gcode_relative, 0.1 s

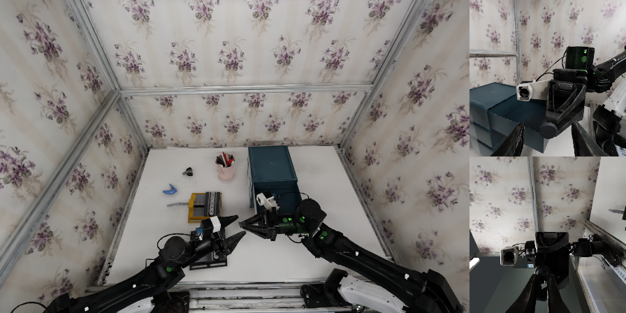R 154 -4 290, 4 100 -1, -4 0 -100, 10. L 152 20 289, 38 -91 19, -92 -38 3, 48. Camera -114 34 904, 66 -2 -75, -5 -100 -2

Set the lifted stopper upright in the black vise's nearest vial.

T1 G91 G1 X0.0 Y0.0 Z0.0 A0.0 B0.0 C0.0 S5.9
T2 G91 G1 X-0.5 Y-0.1 Z0.1 A0.0 B0.0 C-0.2 S12.6
